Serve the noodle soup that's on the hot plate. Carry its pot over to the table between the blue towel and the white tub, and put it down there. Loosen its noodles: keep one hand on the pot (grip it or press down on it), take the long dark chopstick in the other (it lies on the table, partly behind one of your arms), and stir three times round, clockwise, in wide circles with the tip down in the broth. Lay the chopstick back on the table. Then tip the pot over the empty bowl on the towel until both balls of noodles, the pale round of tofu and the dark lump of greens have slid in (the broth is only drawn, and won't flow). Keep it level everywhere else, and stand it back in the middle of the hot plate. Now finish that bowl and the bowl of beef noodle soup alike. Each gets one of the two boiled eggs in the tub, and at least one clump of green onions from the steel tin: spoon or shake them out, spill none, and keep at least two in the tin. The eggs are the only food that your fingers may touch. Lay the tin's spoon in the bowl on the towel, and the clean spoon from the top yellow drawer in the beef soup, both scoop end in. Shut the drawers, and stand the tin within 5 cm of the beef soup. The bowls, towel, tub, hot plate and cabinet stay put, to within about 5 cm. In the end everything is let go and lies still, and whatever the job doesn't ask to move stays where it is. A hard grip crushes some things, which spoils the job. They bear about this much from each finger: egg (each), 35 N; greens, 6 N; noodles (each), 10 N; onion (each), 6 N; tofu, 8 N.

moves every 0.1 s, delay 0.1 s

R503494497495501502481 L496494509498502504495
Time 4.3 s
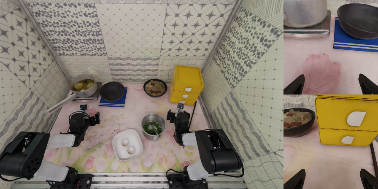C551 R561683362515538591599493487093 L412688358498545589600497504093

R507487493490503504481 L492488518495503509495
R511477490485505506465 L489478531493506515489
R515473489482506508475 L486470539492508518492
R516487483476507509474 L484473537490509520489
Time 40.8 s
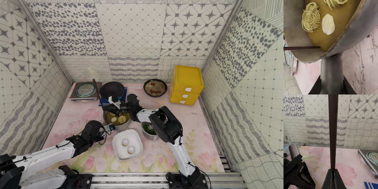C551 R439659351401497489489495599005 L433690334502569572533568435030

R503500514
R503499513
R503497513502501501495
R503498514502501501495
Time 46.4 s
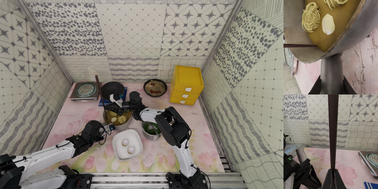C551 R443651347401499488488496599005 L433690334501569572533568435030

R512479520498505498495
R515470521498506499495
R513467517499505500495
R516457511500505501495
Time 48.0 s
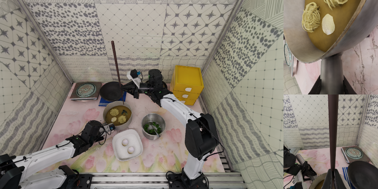C551 R471622359401511507508502600005 L433690334501569573533568435030

R539513478490505484495 L506489510506500496490
R541513477490506483495 L506489510506500496490
R538510478491506485495 L506489510506500496490
R540505478493507485495 L506489510506500496490
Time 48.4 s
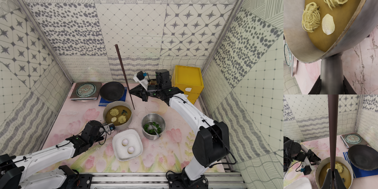C551 R483626355404527511515511598005 L433690334501569573533568435030

R541502476493506484495 L506489510506500496490
R538500478494506486495 L506489510506500496490
R541501476494506485495 L506489510506500496490
R542504474493506484495 L506489510506500496490
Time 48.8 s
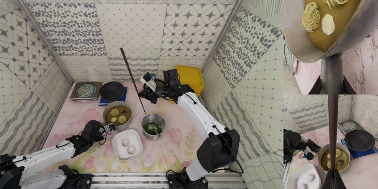C551 R495628352410541516524515596005 L433690334501569573533568435030

R538503475493505485495 L506489510506500496490
R539503475493505485495 L506489510506500496490
R541506473492505485495 L506489510506500496490
R538507474493505486495 L506489510506500496490
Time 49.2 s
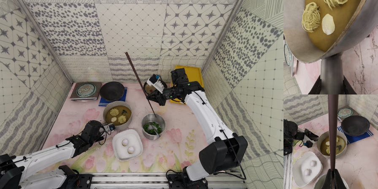C551 R507630349419555518533518593005 L433690334501569573533568435030

R539509473493505486495 L506489510506500496490
R538511472493505485495 L506489510506500496490
R537511474494505486495 L506489510506500496490
R537515475494505486495 L506489510506500496490
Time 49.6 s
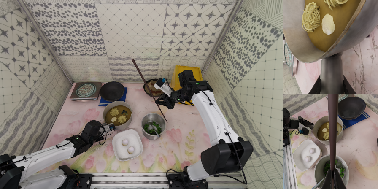C551 R519635345429568519542520588005 L433690334501569573533568435030

R537519474493504486495 L506489510506500496490
R537525474492505485495 L506489510506500496490
R536530474491505485495 L506489510506500496490
R535531474492504486495 L506489510506500496490
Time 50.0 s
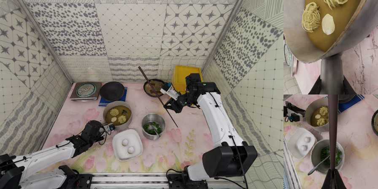C551 R531641341440578518551519584005 L433690334501569573533568435030

R535531475493504486495 L506489510506500496490
R524520480495503490495 L506489510506500496490
R524519481495503490495 L506489510506500496490
R526521481495503490495 L506489510506500496490
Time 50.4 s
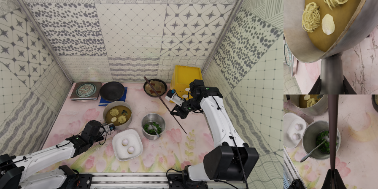C551 R540650337451586515558518580005 L433690334501569573533568435030

R532528478494504488495 L506489510506500496490
R523520482496503491495 L506489510506500496490
R523519483497503490495 L506489510506500496490
R525520485497503490495 L506489510506500496490
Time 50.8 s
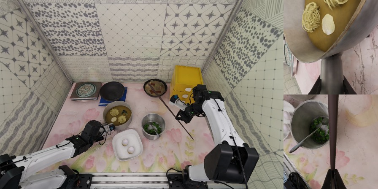C551 R549658333460591511563518576005 L433690334501569573533568435030

R531526482495504488495 L506489510506500496490
R523520485496503491495 L506489510506500496490
R523520485496503490495 L506489510506500496490
R526523485496503489495 L506489510506500496490
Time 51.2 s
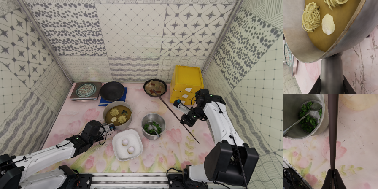C551 R557665330470595509568515572005 L433690334501569573533568435030

R532528482495505488495 L506489510506500496490
R523520485496503490495 L506489510506500496490
R524520486496503490495 L506489510506500496490
R525521487496503489495 L506489510506500496490
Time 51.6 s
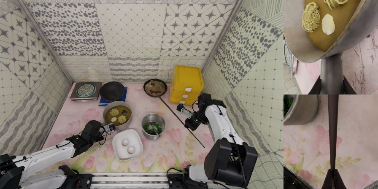C551 R565673327480598506573511568005 L433690334501569573533568435030

R528526484494504489495 L506489510506500496490
R523523485495503490495 L506489510506500496490
R520520487495502492495 L506489510506500496490
R517518488496502493495 L506489510506500496490
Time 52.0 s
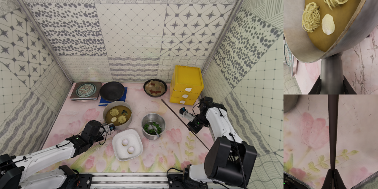C551 R573679325490599503576506565005 L433690334501569573533568435030

R515516489496502494495 L506489510506500496490
R511514488496501495495 L506489510506500496490
R509512489496501496495 L506489510506500496490
R507511489496501497495 L506489510506500496490
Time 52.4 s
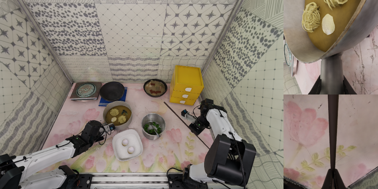C551 R578683324496600501578502563005 L433690334501569573533568435030

R506511489496501497495 L506489510506500496490
R506511488495501497495 L506489510506500496490
R506511488495501497495 L506489510506500496490
R504509488496501498495 L506489510506500496490
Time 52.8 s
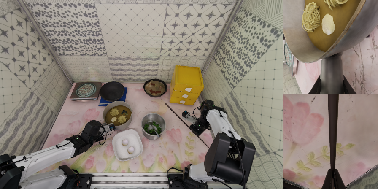C551 R580685324499600500579501562005 L433690334501569573533568435030

R501507488496501499495 L506489510506500496490
R499505489497500500495 L506489510506500496490
R499504490 L506489510506500496490
R498504490 L506489510506500496490
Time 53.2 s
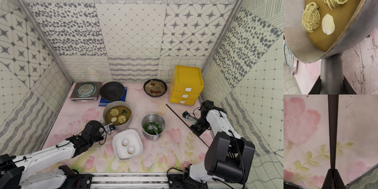C551 R581686323501600499579500561005 L433690334501569573533568435030

R498504489497500500495 L506489510506500496490
R498502491 L506489510506500496490
R499500494 L506489510506500496490
R499498497 L506489510506500496490
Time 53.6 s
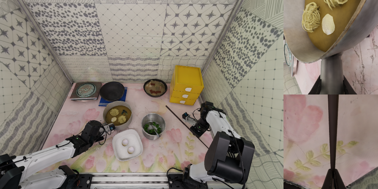C551 R581688321500600497579501561005 L433690334501569573533568435030

R499498497 L506489510506500496490
R499498498 L506489510506500496490
R499498498 L506489510506500496490
R499499499 L506489510506500496490
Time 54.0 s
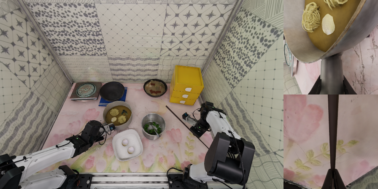C551 R581687321501600497579501561005 L433690334501569573533568435030

L506489510506500496490
L506489510506500496490
L506489510506500496490
L506489510506500496490
R500509500499500499495 L510475515509500494490
R500518500497500498495 L515461520513501491490
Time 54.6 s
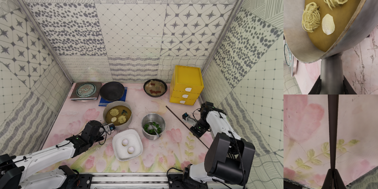C551 R581687320501600497579502561005 L433690334501569573533568435030

R500520501497500498495 L516457521513501491490
R501527504497500497495 L516458521513501491490
R502532506497501496495 L516458521514501490490
R502528506498501497495 L515443522516500490490
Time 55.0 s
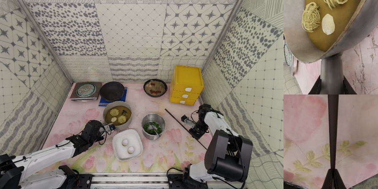C551 R581693319502600492579503562005 L433690334501569572532568434030

R503521507 L513428522518498490490
R503511508502501498495 L513430523518498490490
R502507507 L516433526520499489490
R501506505 L518436530522499488490
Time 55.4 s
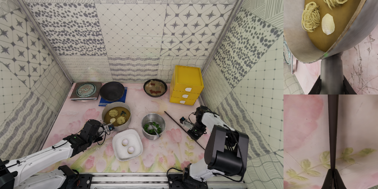C551 R581698319504599491579503562005 L431688332499572569532566432030

R500506504 L518437531522499488490
R500506503 L518437532522499488490
R500505502 L518437532522500488490
R500504502 L518430532524499488490
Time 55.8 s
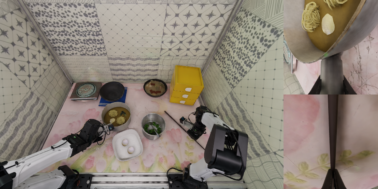C551 R581699320504599491579502561005 L431687331499573568532565431030

R500502501 L518432533524499488490
L519435535525499487490
L521437538526498486490
L521438539526498485490
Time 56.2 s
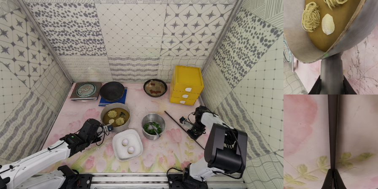C551 R581700320505599491579502561005 L430686330497574567530564429030

L521438539526498485490
L521439539526498485490
L521440539526498484490
L521442539526498484490
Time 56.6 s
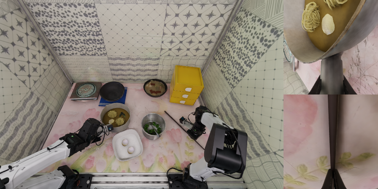C551 R581700320505599491579502561005 L430685329497575566528564429030

R500502500 L521429537527495484490
L521433536526494483490
R500503500 L518426532525491484490
R500503501 L515428528522489484490
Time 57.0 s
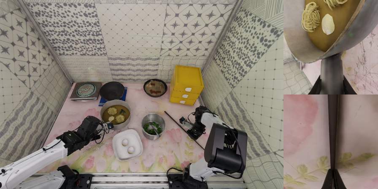C551 R581700320505599491579502561005 L431676331497571570528568432030

R500503501500500500514 L510427525519483487490
R500502501500500500509 L506427525518478489490
R500501501500500500506 L504434525518476490490
R500501500500500500508 L501445539517472491490
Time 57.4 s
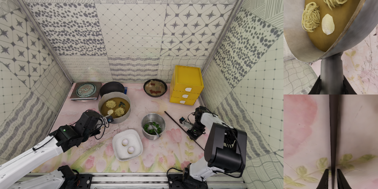C551 R581701320505599491579502561015 L433660332493568573533571437030

R500501500500500500510 L498455549516468493490
R500501500500500500506 L497469546514472495490
L495478551515472495490
L491482554515472496490
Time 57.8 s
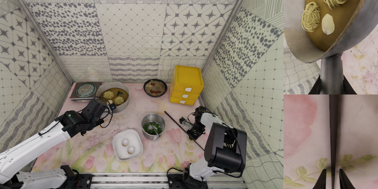C551 R581701320505599491579502561023 L435650340481568571544571444030

L490482554515474497490
R500487501503502500500 L490481559517472498490
R500474502506504501500 L489479561519472499490
R500469502507504501500 L489478556519474500490
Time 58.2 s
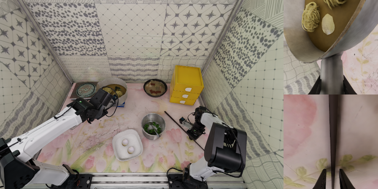C551 R581701320505600491579502561023 L435650350471571564552568448030

R498462511512506503500 L487479559519473501490
R498461519515509505500 L485479558518473503490
R498467519514509505500 L483481552517475505490
R497468525517511506508 L483486551516476505490
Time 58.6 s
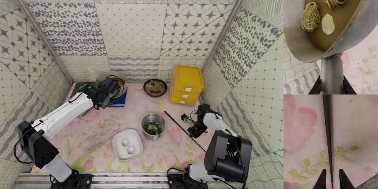C551 R581692323504600501582496557023 L437648364464572559562566457030

R495468530519512506508 L483488548514477506490
R496464536522513507508 L483488537513480507490
R497461542526514506500 L482490527514484507490
R497459546528514506506 L480489514514487509490
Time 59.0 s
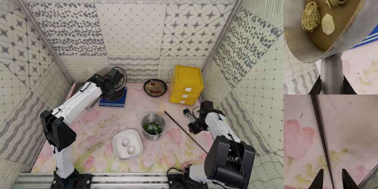C551 R579686329499599514588494547033 L439648375459573555568564465030

R497458547528514506505 L479488511513489510490
R497456549529514506507 L481487513514489509490
R497454551530514506505 L482486516515489509490
R497453551530514506506 L483485516515490509490
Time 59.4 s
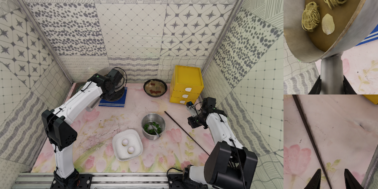C551 R579678339499594534594490532041 L438649374458574552569564466030

R498451551531514506500 L483485516515491510490
R498449552531514506507 L484486516514492510490
R498447552532514505505 L485487514512493510490
R499446551532514505506 L487489511510494509490
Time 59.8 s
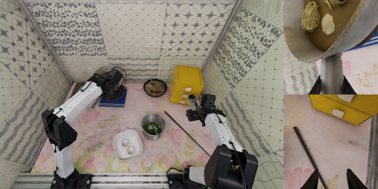C551 R577671351500585553598490517049 L437648375455571554570566472030

R500446549532514504500 L489491509508496509490
R504453537526511503500 L493493508507497507490
R504456533524511502505 L495493508506498505490
R505460529522510502505 L497491508507498504490
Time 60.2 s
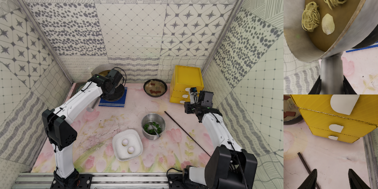C551 R576663362503573568600493504055 L434648376451568555568569475030

R503461528521509501500 L497489508507498504490
R504465525519508501500 L496488508507498504490
R504469522517507501500 L496488508507498504490
R504472519515506501500 L496488508507498504490
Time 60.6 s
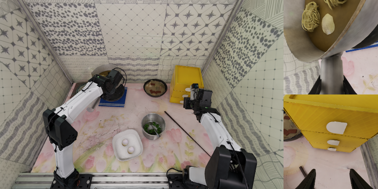C551 R575657367506564577600495496058 L434649376451568554568569474030

R504476517514505500500 L496488508507498504490
R504477516513505500500 L496488508508498503490
R504478516512505500500 L496488508508498503490
R504478516512505500500 L496488508508497503490
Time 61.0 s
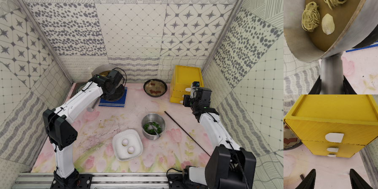C551 R576654370509558581600497491058 L434648376451568554567569474030

R503479514511504500500 L495488507508497503490
R504479511510503499500 L495488507507497503490
R504480509509502499500 L495488507507497503490
R504481508508502499500 L495488507507497503490
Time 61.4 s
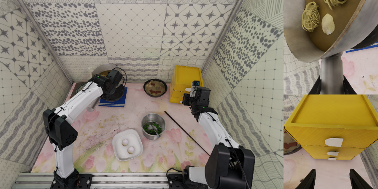C551 R576653372511556582599498489058 L435648376451568555567569474030

R503482507508501499500 L495488507507497503490
R503482507507501499500 L495488507507497503490
R503484506507501499500 L495488507507497503490
R502487504505501499500 L495488507507497503490
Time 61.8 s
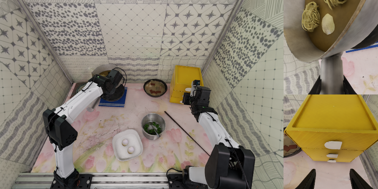C551 R576652373511553584599498488058 L435648376451568555567569474030

R502489503504501499500 L495488507507497503490
R501493501 L496488507507497503490
R500494501 L496488506507497503490
R500496500 L495489506507497503490
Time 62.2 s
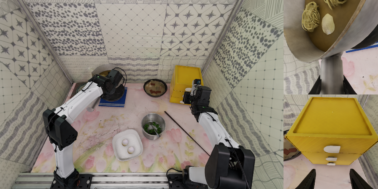C551 R577650374512550585599497487058 L435648376451568555567569474030

R500496500 L495490506507497504490
R500496500 L494491506506497504490
R499496500 L495491506506497504490
R499496500 L494491506506497504490
R499497500 L495491506506497504490
R500498500 L494491506506497504490
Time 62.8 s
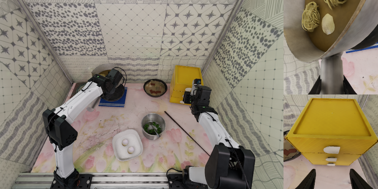C551 R577649374513550586599497487058 L435648377451568555568569475030

R500499499 L494491506506497504490
L494491506506497504490
L495491505506498504490
L495491505506498504490
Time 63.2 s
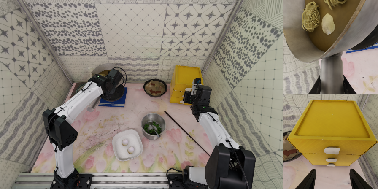C551 R577648374513549586599497487058 L435648377451568555568569475030

R500502500 L494491505506498504490
R500502500 L494491506506498504490
R500502500 L494491506506498504490
R500502500 L495491505506498504490
R500502500 L495491505506498504490
R500502500 L504491507506500496490
L513491509505501488490
R500502500 L523490511505503480490
R500502500 L533489512505505472490
L539487513505506468490
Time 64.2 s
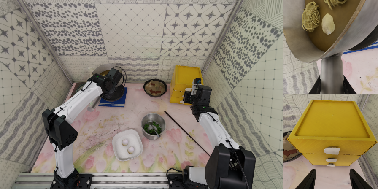C551 R577648374513549586599497487058 L437648377456571555572565474030

L543487514505507466490
L545486515505508464490
L548484516506509463490
L550480518507511461490
